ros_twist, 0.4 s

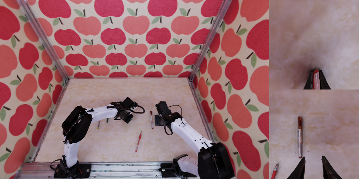R 276 -227 88, 45 0 -89, 0 -100 0, 34. L 333 -9 14, 26 -23 -94, -68 -73 -1, 14. Camera -117 -56 886, 64 0 -77, -1 -100 -1

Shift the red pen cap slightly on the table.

right_twist: {linear: {x: 0.000, y: 0.000, z: 0.000}, angular: {x: 0.00, y: 0.00, z: 0.00}}
right_gripper: {position: 0.035}
left_twist: {linear: {x: -0.004, y: 0.011, z: -0.001}, angular: {x: 0.05, y: 0.04, z: 0.02}}
left_gripper: {position: 0.029}
